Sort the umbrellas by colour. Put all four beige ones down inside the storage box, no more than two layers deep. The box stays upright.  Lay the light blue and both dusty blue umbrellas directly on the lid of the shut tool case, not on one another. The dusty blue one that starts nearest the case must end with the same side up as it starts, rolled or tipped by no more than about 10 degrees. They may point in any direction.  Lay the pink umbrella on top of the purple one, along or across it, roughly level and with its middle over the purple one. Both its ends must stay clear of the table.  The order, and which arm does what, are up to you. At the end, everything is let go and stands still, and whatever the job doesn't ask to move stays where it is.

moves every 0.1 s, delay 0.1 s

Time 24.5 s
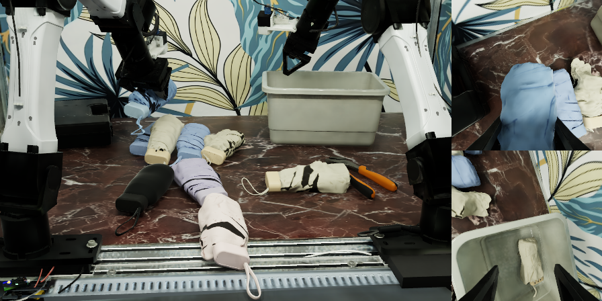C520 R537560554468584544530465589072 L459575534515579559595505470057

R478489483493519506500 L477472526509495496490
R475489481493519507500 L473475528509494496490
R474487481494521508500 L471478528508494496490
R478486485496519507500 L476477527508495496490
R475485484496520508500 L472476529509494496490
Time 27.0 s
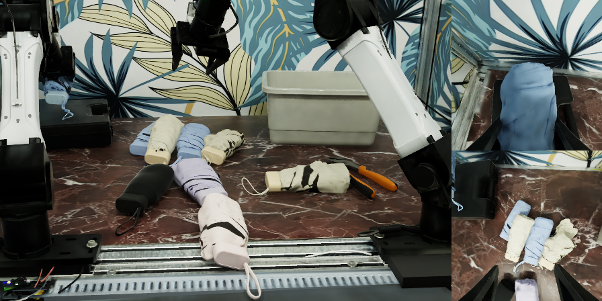C520 R480557522470583548595520525072 L395574568492571570599495516057

R478525498499520505500 L477495516503494498490
R481529499499520505500 L483504510499496497490
R484529500499521505500 L487508510498496497490
R486529501499518504500 L492508507498498498490
R489526502499515503500 L497505502498498498490
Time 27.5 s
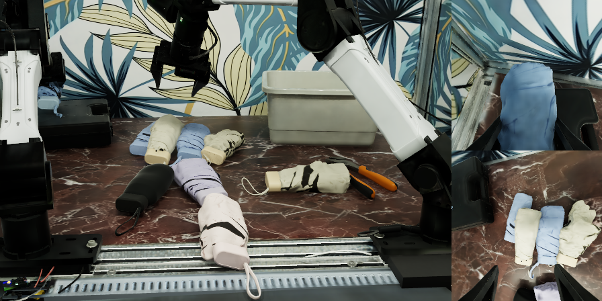C520 R473568518477584548597524505072 L387581573490573567597493522057

R492520504500512503500 L499499501
R493514506502511503500 L499495503501499499490
R493510505502509502500 L499498503500499499490
R493511504502507501500 L499500503
R494512503502506500500 L500501503
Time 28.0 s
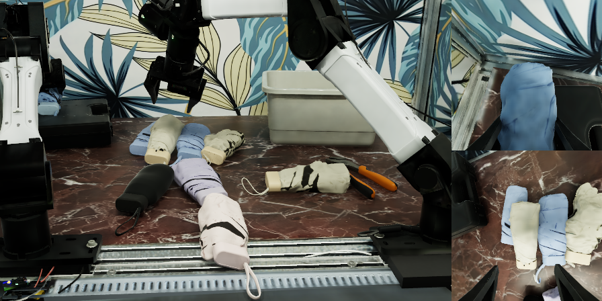C520 R471576517480586548596527493072 L387584573490576565597493523056

R495511503502506500500 L500502503500500499490
R495510503502506500500 L501504502
R495510503502505500500 L501506502499500499490
R495508503502504500500 L501505502
R496504504503504500500 L501505502
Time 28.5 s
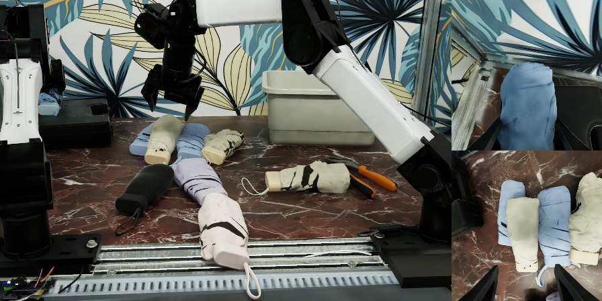C520 R470580517482587547596526488072 L387585573491576564597493523056

R496502504503503500500 L501504502
R496501504503503500500 L501504502
R496501504503502500500 L501504502
R497501504503502500500 L501503502
R498502502503502499500 L501503501
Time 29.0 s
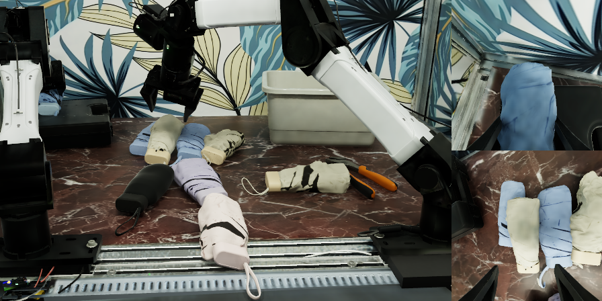C520 R469580517482586547595527487072 L387586573491577564597493523056

R499501502 L501502501
R499500502
R500499502
R500498502
hold
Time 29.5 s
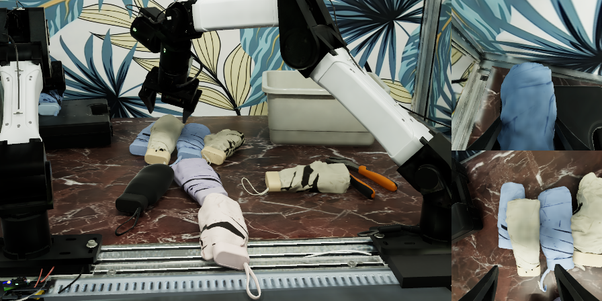C520 R469581518484585550595526486072 L387586573491577564597493523056

hold
hold
hold
hold
R497515503499499500500 L500500500500500500520
R493528507499498499500 L500501500500500500520
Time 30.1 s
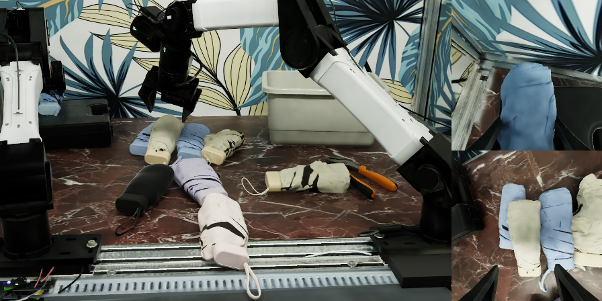C520 R468580518483585550595527486072 L387586573491577564597492523057

R491535508 L500501500500500500517
R491537508498498499500
R492528508 L499496499
R492516509 L499497499
R492510507500498502500 L499497499
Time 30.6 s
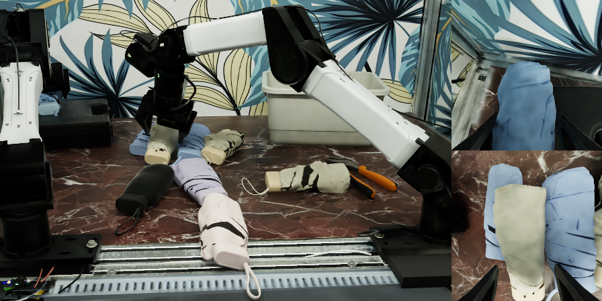C520 R466594520485586548596524486072 L387587574492577564597492523075

R494509506 L499497499
R496510505 L499496499
R498509503 L500496499
R499509503 L500496500
R499510503 L500495500
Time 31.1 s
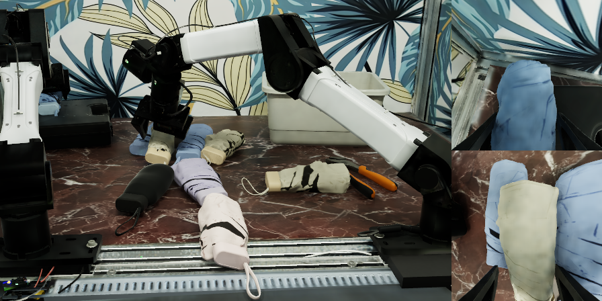C520 R463597521484585549596526487072 L387588573492577563597492523075

R500511503 L499494500
R499511504 L499494500
R499508503 L500495500
R499505503 L500495500
R500504502 L500495500
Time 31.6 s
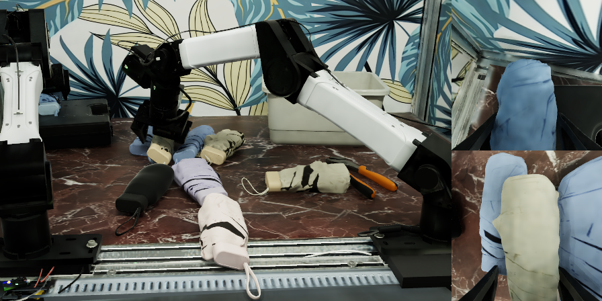C520 R463599522484586549596525487072 L387588573492577563597492523075

R500504502 L500495500
R501503501 L500495500
R501503501 L500495500
R500503501 L500495500
R500503500 L499495500
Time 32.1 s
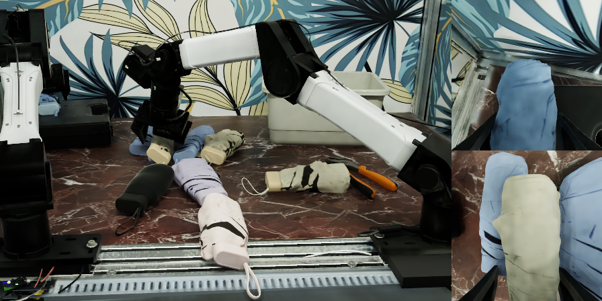C520 R463600522484586549596526487072 L387588573492577563597492523075

R500502500 L500496500
R500502500 L500497500
hold
hold
hold
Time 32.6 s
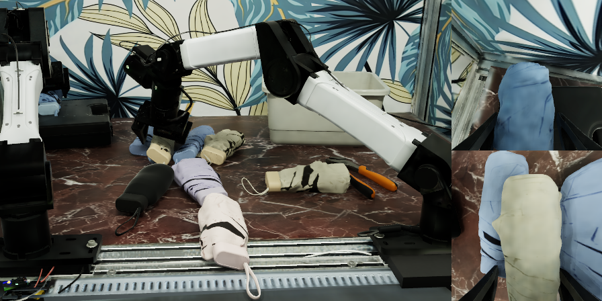C520 R463600522483586548596526488072 L387586573491576564597492523075

R500501499500500500460
R500501499500500500460
R502502499500500499460
R504502498499500498460
R504501498499500498460
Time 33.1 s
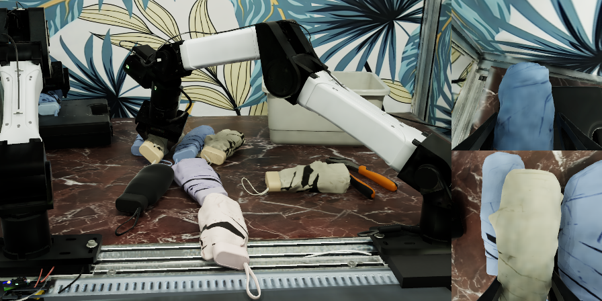C520 R462600523482586548596527488046 L387586573491576564597492523075

R503501498499500498460
R503501499
R503500499
R502500499
hold
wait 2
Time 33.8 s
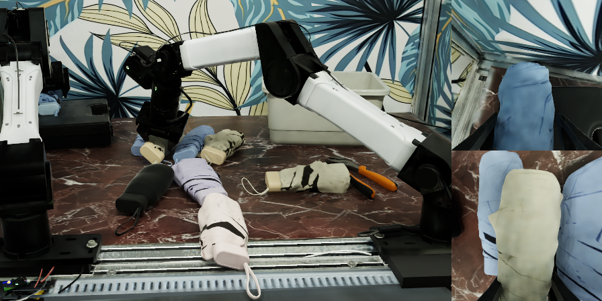C520 R463600522482586548596526488046 L387586573491576564597492523075

hold
hold
hold
R503484501501500501490 L500496499
R506470500 L499490498501500500500
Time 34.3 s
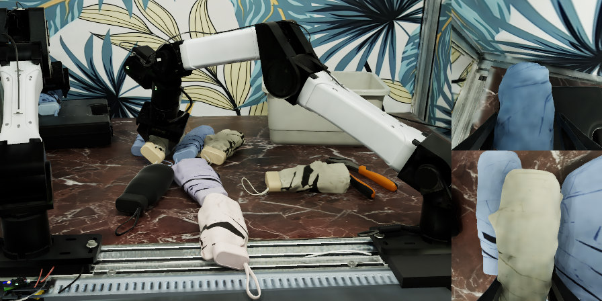C520 R463600522483586547596525488046 L387586573491576564597492523075

R507466500 L499489498
R508451501503501503490 L500483497502500500500
R508437501505501506490 L500478497503500501500
R507423502507501508490 L499475496504500501500
R503429504508501509490 L498478499504500501500
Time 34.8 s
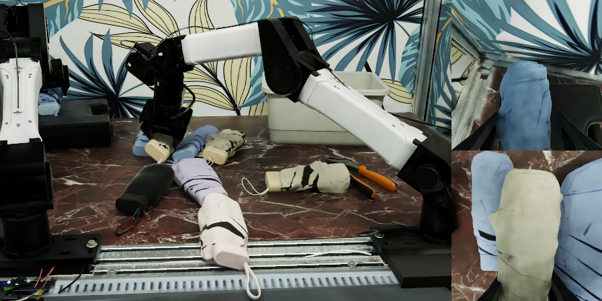C520 R466598521486588545597521488046 L388584572492577564597492523075

R497438507509501510490 L498483501504499501500
R497439507510500510490 L497483501504499501500
R499435507510499510490 L498480499504500501500
R500424508512498512490 L498473499505500501500
R498426509512499512490 L498474500505500501500
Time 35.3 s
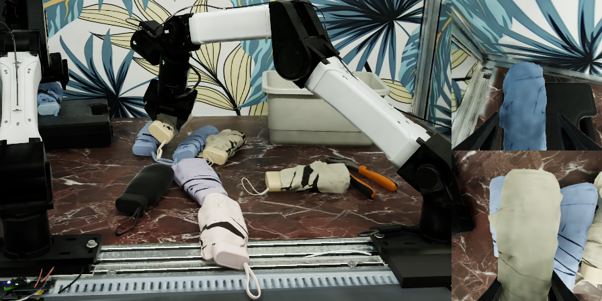C520 R468587520484587547597524490046 L388580571491576565597492523075

R496434509512499512490 L497479501504500501500
R499435510512496511490 L501483498
R504432511512492509490 L505483495501501500500
R509422512513489509490 L508479493501502501500
R504426512513491510490 L507481494
